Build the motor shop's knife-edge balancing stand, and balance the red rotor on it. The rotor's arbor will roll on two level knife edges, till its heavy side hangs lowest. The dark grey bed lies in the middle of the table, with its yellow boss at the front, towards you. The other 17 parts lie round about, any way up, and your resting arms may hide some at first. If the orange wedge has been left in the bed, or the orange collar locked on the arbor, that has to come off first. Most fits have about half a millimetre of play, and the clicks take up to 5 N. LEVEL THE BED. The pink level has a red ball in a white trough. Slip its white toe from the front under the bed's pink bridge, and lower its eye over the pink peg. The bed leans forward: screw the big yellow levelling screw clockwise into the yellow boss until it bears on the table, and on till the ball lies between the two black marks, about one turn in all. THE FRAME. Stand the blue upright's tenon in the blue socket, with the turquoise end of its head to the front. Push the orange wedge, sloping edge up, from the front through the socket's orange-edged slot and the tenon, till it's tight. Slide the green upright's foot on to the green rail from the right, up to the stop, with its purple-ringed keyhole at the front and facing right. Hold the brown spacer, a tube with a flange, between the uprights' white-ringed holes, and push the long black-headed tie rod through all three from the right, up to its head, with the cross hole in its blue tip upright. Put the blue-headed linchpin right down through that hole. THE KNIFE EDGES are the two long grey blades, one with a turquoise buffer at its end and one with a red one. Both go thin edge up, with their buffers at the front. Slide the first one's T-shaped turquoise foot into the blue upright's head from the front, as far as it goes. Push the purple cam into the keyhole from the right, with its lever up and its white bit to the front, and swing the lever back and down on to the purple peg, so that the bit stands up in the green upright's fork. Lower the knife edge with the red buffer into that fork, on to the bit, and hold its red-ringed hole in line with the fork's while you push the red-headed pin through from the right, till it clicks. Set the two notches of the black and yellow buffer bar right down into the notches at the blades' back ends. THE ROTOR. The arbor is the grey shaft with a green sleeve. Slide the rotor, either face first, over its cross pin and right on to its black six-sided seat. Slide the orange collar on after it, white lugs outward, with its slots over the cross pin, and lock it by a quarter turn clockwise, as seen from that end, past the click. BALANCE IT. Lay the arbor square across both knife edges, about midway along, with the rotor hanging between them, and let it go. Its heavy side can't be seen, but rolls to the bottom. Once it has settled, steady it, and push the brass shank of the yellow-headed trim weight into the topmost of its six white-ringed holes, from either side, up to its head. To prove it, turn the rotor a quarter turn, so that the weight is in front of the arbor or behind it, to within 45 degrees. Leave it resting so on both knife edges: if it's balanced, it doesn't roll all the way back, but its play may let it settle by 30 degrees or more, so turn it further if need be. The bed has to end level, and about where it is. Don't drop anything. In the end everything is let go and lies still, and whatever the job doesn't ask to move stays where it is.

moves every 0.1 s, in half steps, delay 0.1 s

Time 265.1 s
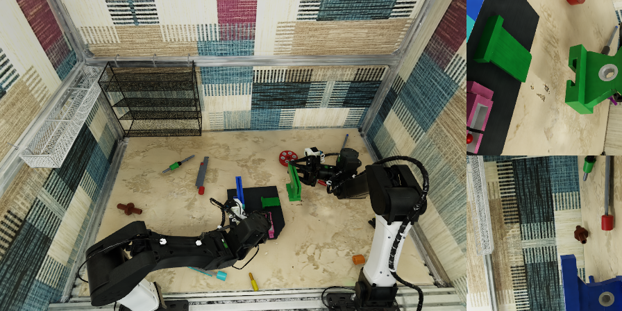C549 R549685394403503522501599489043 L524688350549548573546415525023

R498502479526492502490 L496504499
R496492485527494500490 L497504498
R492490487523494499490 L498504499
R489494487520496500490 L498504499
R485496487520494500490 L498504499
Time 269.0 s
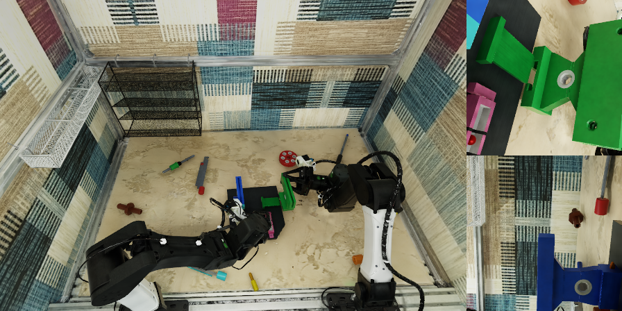C549 R543691389401497515497600502043 L524689350548548573547415525023

hold
hold
hold
hold
hold
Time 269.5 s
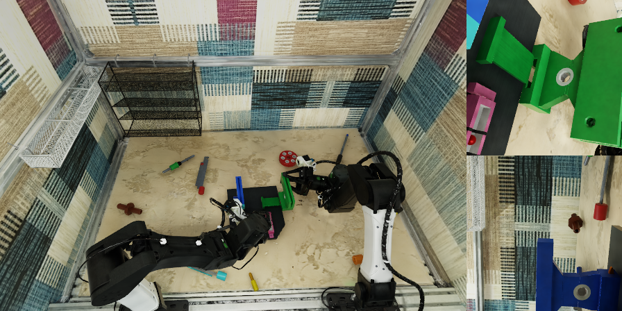C549 R543691389402497517497600502043 L524689350548548573547415525023

hold
hold
hold
R500496500
R502496501
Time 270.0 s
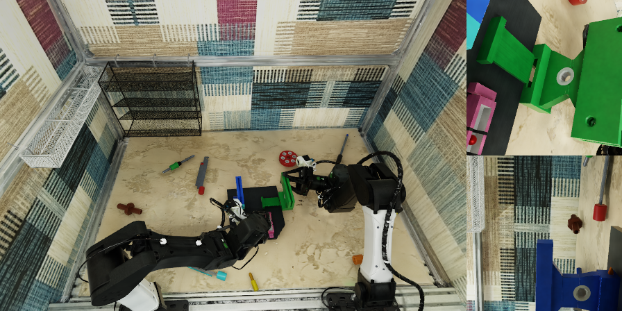C549 R543691389402497518498600502043 L524689350548549573547415525023

R502494501
R502494501
R502494501
R502494501
R502494501
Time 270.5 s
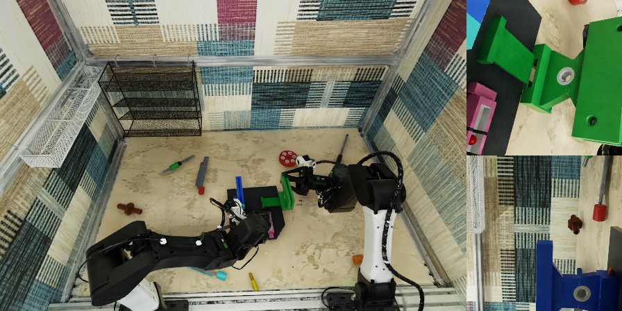C549 R543691390402497518498600501043 L524689350548549573547415525023

R502494501
R502494501
R502494501
R502494501
R502494501
R502494501
R502494501
R502494501
R502494501
R500496500
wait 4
R500502497
R500504497
R497508498
R494508498499500502490
R490510500498502503490
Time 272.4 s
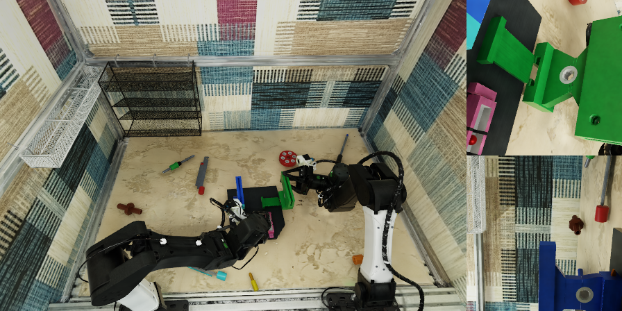C549 R543691390402497518497600502043 L524689350548549573547415525023

R487512501496504502490
R486516499493504503490
R487518501493504503490
R490518500494504501490
R490518500494504501490
R490518500494504501490
R490518500494504501490
R490518500494504501490
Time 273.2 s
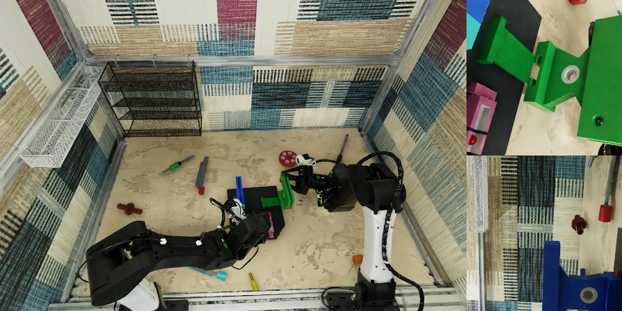C549 R542690390402496518497600502043 L524689350548549573547415525023

R490518500
R490518500
R490518500
R490518500
R490518500
R490518500
R490518500
R494510501
R500504500498500499490
R500504500
R498504499
R498504499
R498504499
R498504499
R498504499
R498504499
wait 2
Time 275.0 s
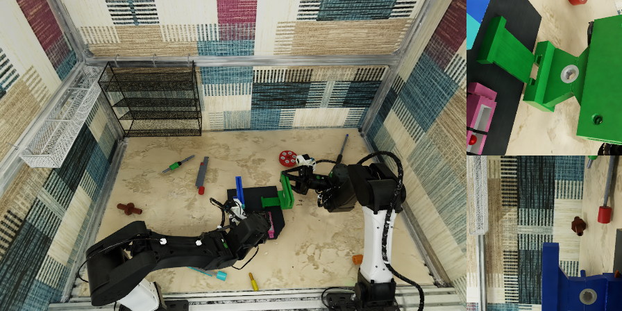C549 R542690390402497519497600501043 L524689350548549573547415525023

hold
hold
hold
hold
R498496499
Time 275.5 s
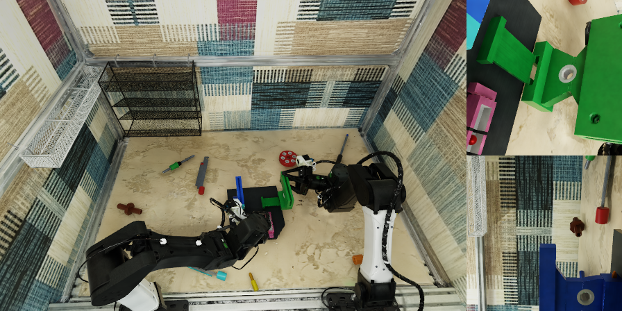C549 R543691390402497519497600501043 L524689350548549573547415525023

R503496500
R507496500
R514494501
R522494501
R526496502501500496490
R533496502504500491490
R533498502505498489490
R536500501509498487490
R533516502506498492490
R527524500502498494490
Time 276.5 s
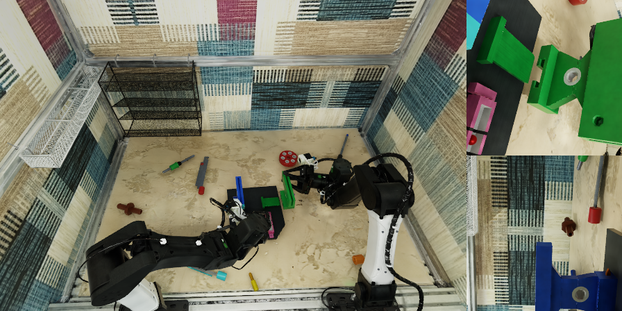C549 R544690390402502519503600503043 L524689350548549573547415525023

R523524499
R522518501
R522518501
R522522501
R522522501
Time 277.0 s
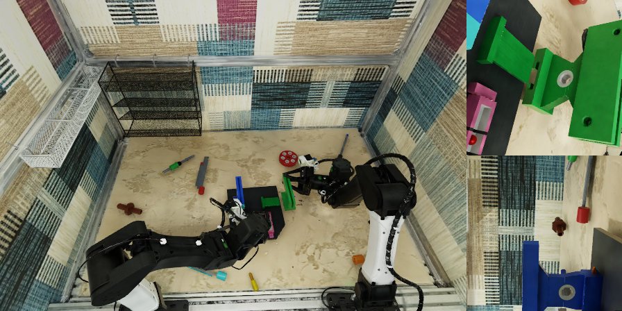C549 R545693390402504519505600504043 L524689350548549573547415525023

R522526501
R520526502
R520522502
R520516502
R522510504
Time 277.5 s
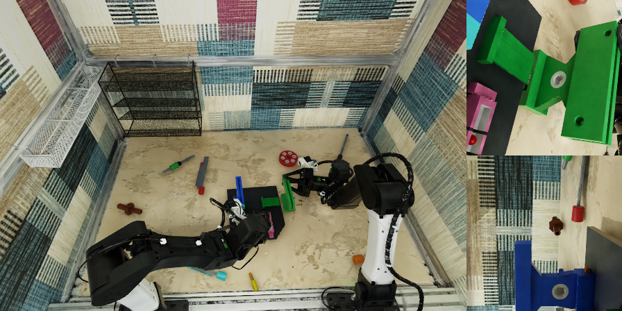C549 R545695390402505519505600502043 L524689350548549573547415525023

R520510502
R518508503
R510502500
R503498500
hold
